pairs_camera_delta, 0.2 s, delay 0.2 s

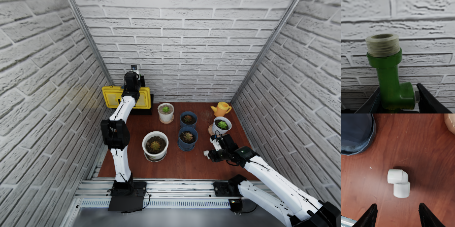R 282 267 698, -16 35 92, 96 -17 23, 62. L -229 -274 789, -1 -72 69, 100 0 2, 41. Camera 802, 1 -63 -78

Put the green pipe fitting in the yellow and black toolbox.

R: position x=+1 y=+3 z=+0 rotation rx=-0.7 ry=+0.3 rz=-0.2 grip=+1 | L: position x=-3 y=-9 z=-9 rotation rx=+2.0 ry=+1.4 rz=+0.9 grip=-41
